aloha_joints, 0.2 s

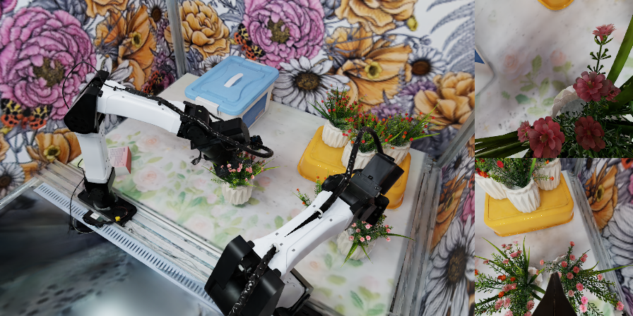R joints -21 54 49 -41 -7 -7, 269 -380 194, 68 -11 -72, -17 -99 -1, 0. L joints -59 101 79 -46 -18 -13, 250 -17 123, 44 -13 -89, -64 -74 -21, 11. Camera -265 -341 810, 59 35 -73, 51 -86 0
[-1.026, 1.771, 1.375, -0.809, -0.318, -0.220, 0.11, -0.358, 0.950, 0.849, -0.722, -0.124, -0.125, 0.00]

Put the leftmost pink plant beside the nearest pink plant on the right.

[-1.066, 1.982, 1.676, -0.823, -0.254, -0.074, 0.00, -0.358, 0.950, 0.849, -0.722, -0.124, -0.125, 0.00]
